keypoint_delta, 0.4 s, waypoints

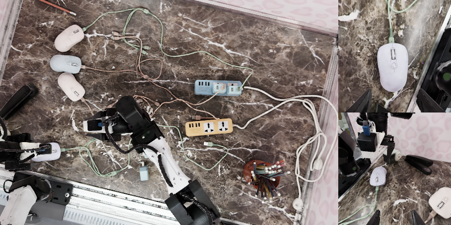R -237 1047 -2, -93 35 -8, -8 1 100, 44. L -428 1089 -85, 25 96 -10, 8 -13 -99, 67. Camera 1169, 1 100 4, 100 -1 0

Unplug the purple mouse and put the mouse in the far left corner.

R500500500500500496500500505 L517554494503502500495499515
